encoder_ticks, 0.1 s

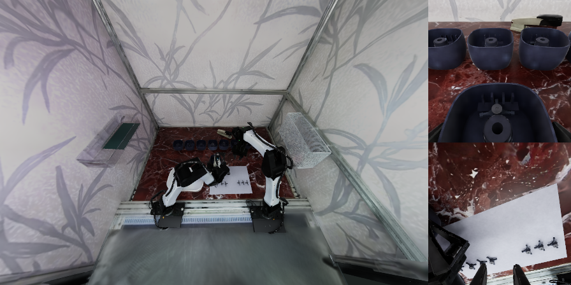R joints 24 117 102 -82 -6 44, 323 -138 125, -14 5 -99, -35 -94 0, 22. L joints -58 124 51 37 -59 -29, 344 14 43, 95 9 -31, 9 -100 -1, 93. Camera -140 32 867, 63 0 -78, 3 -100 2
2316,3378,3209,1116,1981,2550,22,1387,3454,2627,2474,1373,1713,93

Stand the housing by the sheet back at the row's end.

2316,3378,3209,1116,1981,2550,22,1387,3456,2626,2482,1367,1715,87
